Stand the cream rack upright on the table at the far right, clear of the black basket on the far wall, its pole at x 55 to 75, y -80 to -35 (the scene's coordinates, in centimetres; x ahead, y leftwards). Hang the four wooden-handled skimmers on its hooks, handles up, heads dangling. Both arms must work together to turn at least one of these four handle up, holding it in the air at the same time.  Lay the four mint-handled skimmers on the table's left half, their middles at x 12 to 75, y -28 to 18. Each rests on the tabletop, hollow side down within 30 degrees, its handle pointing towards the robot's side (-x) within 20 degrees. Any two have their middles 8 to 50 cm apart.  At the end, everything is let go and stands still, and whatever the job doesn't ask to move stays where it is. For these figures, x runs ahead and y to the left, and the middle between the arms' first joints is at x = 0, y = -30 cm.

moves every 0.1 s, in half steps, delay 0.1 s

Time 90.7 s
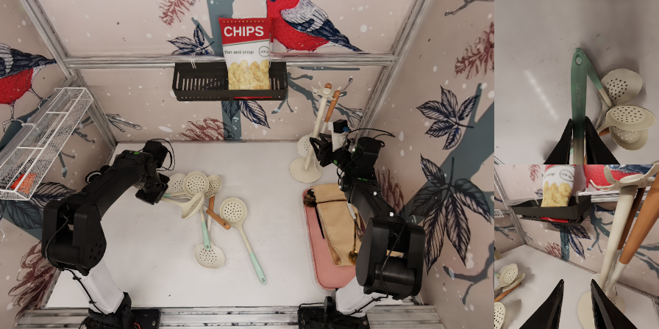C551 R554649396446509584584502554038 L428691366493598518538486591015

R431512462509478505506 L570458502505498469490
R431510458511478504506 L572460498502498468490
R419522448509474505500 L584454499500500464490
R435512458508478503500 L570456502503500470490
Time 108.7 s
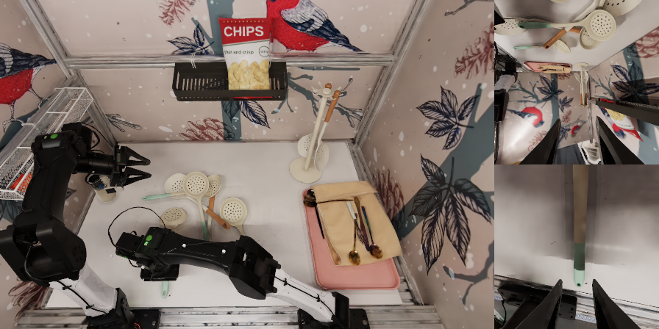C551 R438707305483599500598517507042 L432645362581551529470494595045

R542420560509488505500
R555452573509486496500
R548476554507488492500
R553482545506484488500
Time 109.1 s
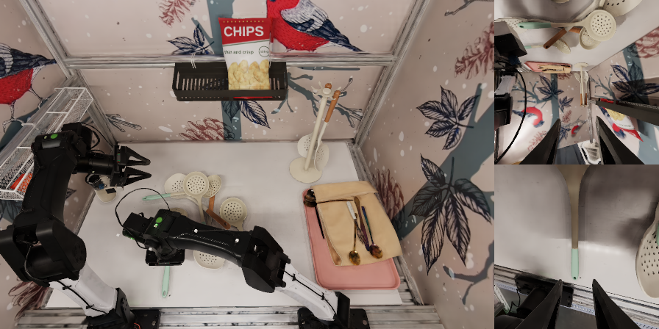C551 R444700316482598503598517509042 L432645362581551529470494595045

R556474546506480488500
R562466550506478490500
R549464536505482493500
R557460544505482493500
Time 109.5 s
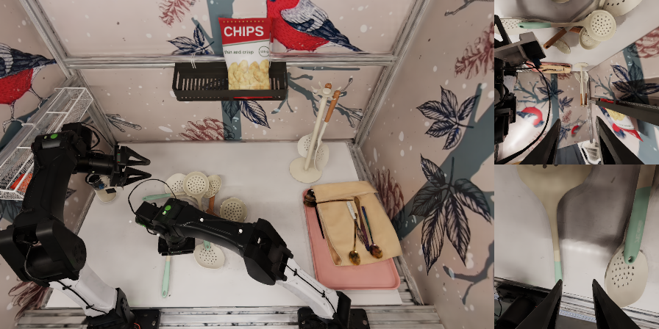C551 R451701323489599504598511516042 L432645362581551529470494595045

R559460545505480493500
R566460548505480491500
R553462532503482492500
R550464529504484494495
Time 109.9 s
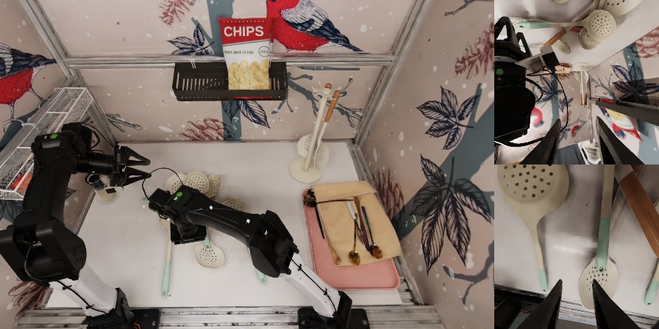C551 R460699332493600504598506521042 L432645362581551529470494595045

R544466523502484495495
R543464519502484495500
R536464514501486497500
R531466509501488497500
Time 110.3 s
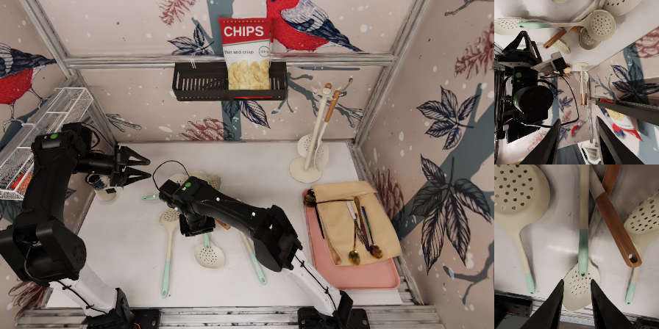C551 R465699336497600504597502526037 L432645362581551529470494595045

R528466507502488499500
R525466506502490499500
R525468506502492499500
R523468507502492499500
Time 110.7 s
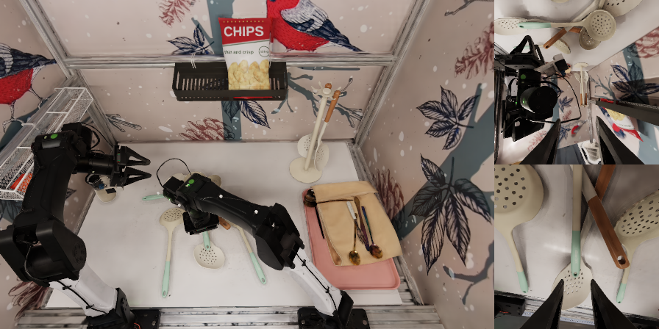C551 R468698338499600504596500529037 L432645362581551529470494595045

R523468507502492499500
R520468504500494500500
R513468500
R510468497
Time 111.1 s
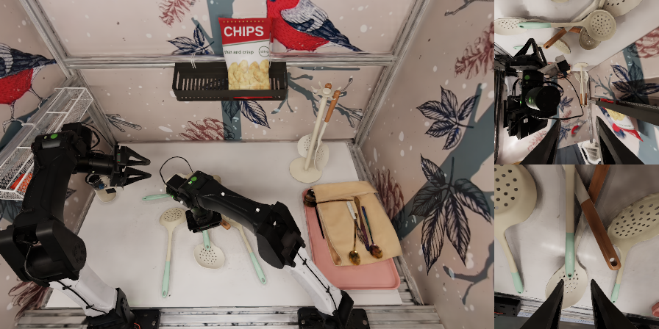C551 R470698339501600503595498530037 L432645362581551529470494595045

R505468496502496504500
R503468496503496505500
R503468496503496505500
R504470498503496505500
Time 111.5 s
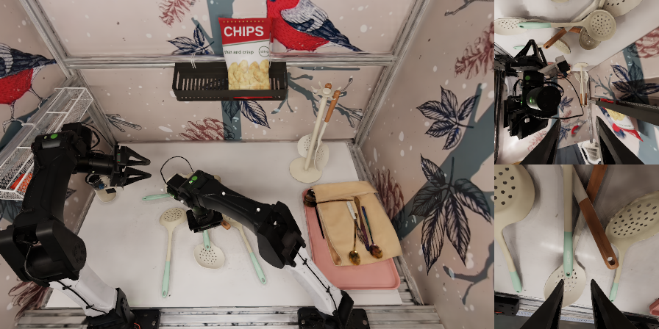C551 R471696339500600504595499531037 L432645362581551529470494595045

R503480496
R503496496
R501508497
R501512497
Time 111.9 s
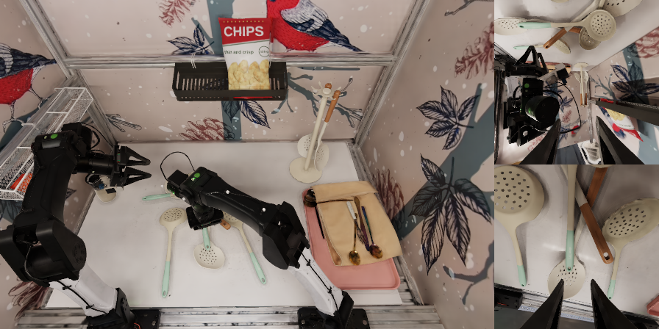C551 R471693339498600505595500532037 L432645362581551529470494595045

R500508500
R499508498
R500508500
R498506501
